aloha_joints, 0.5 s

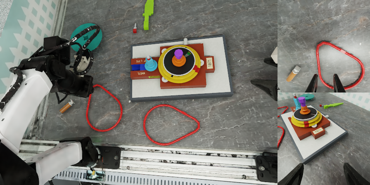R joints -12 68 25 -14 -56 -51, 259 -217 113, 47 75 -47, 84 -54 -1, 71. L joints 5 72 45 -55 1 15, 216 327 82, 13 1 -99, -15 -99 -3, 23. Camera -1 3 712, 31 21 -93, 7 -98 -20
[0.091, 1.255, 0.791, -0.967, 0.010, 0.263, 0.25, -0.206, 1.182, 0.444, -0.249, -0.976, -0.888, 0.76]

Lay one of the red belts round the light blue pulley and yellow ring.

[0.184, 1.333, 0.805, -1.025, 0.012, 0.301, 0.24, -0.202, 1.193, 0.443, -0.244, -0.976, -0.887, 0.77]
